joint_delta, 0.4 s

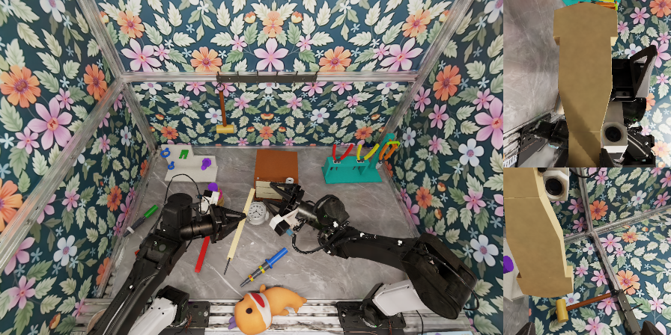R joints 40 83 34 60 -23 -71, 282 12 272, 45 88 15, 16 -25 96, 71. L joints -20 45 40 -18 48 -78, 200 102 272, 34 -90 -27, 16 -23 96, 20. Camera -119 66 889, 64 1 -77, 0 -100 -1

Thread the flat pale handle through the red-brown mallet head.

R523474474483510456501 L501494509520526494480
